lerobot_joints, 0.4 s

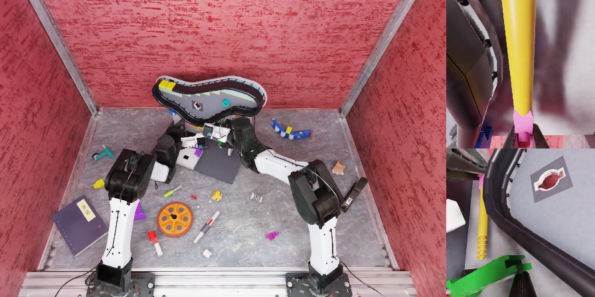R joints 31 119 81 18 3 -58, 524 -3 167, 83 43 -36, 50 -30 81, 0. L joints -15 136 68 67 -4 89, 581 156 107, 98 -21 0, 0 0 -100, 14. Camera -132 21 962, 57 -3 -82, -1 -100 3
{"right_j1.pos": 31.0, "right_j2.pos": 119.1, "right_j3.pos": 80.6, "right_j4.pos": 17.6, "right_j5.pos": 2.6, "right_j6.pos": -58.4, "right_grip.pos": 0, "left_j1.pos": -14.8, "left_j2.pos": 135.6, "left_j3.pos": 68.2, "left_j4.pos": 67.2, "left_j5.pos": -3.8, "left_j6.pos": 89.4, "left_grip.pos": 16}

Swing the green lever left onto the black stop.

{"right_j1.pos": 31.2, "right_j2.pos": 119.3, "right_j3.pos": 80.6, "right_j4.pos": 16.5, "right_j5.pos": 3.0, "right_j6.pos": -57.2, "right_grip.pos": 0, "left_j1.pos": -14.8, "left_j2.pos": 135.6, "left_j3.pos": 68.2, "left_j4.pos": 67.2, "left_j5.pos": -3.8, "left_j6.pos": 89.4, "left_grip.pos": 0}
